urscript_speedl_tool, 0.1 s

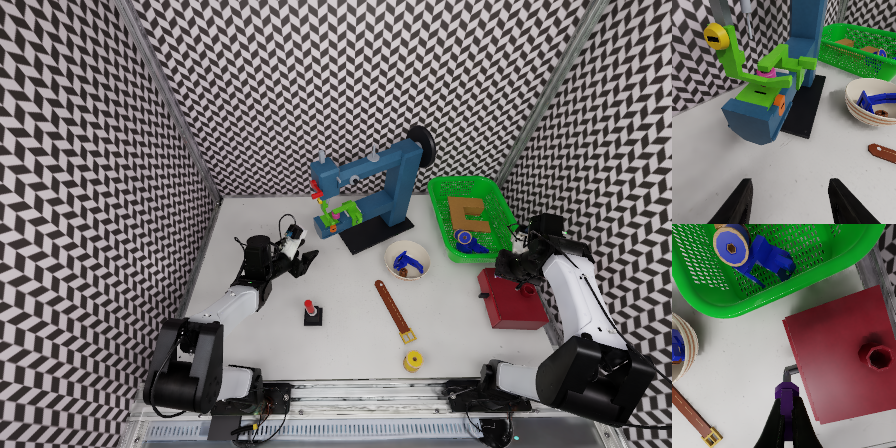R 448 712 396, 3 94 34, 94 9 -33, 7. L -95 713 484, 63 34 70, 74 1 -67, 53. Camera 884, -1 78 63, 100 2 0

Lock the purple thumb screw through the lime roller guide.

speedl(in_tool([-0.008, -0.096, 0.022, 0.21, 0.23, -0.22]), a=5) # right
rq_move(255) # right
speedl(in_tool([0.000, 0.000, 0.000, 0.00, 0.00, 0.00]), a=5) # left
rq_move(107) # left
